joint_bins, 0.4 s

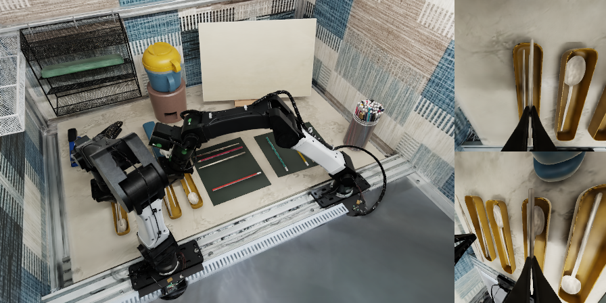R joints 65 140 125 -51 -5 67, 236 218 51, 8 40 -91, -2 -91 -41, 4. L joints 20 84 51 -51 2 24, 243 383 48, 9 1 -100, -9 -100 -2, 4. Camera -382 294 851, 61 -28 -74, -42 -91 0

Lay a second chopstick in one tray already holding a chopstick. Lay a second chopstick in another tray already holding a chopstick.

128 127 127 129 128 128 0 128 127 128 128 128 129 0
